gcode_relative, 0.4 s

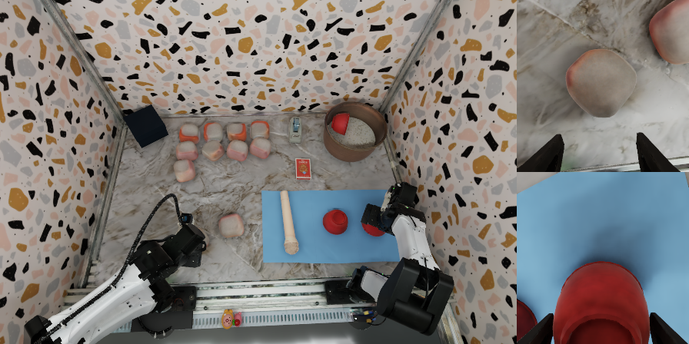R 214 -410 58, 27 -14 -95, -45 -89 1, 81. L 134 223 92, 37 -5 -93, -13 -99 0, 61. Camera -89 21 978, 49 -3 -87, -4 -100 1

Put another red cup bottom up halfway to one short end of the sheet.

T1 G91 G1 X-0.7 Y-1.2 Z-11.1 A0.0 B0.0 C0.0 S77.3
T2 G91 G1 X0.0 Y0.0 Z0.0 A0.0 B0.0 C0.0 S60.4
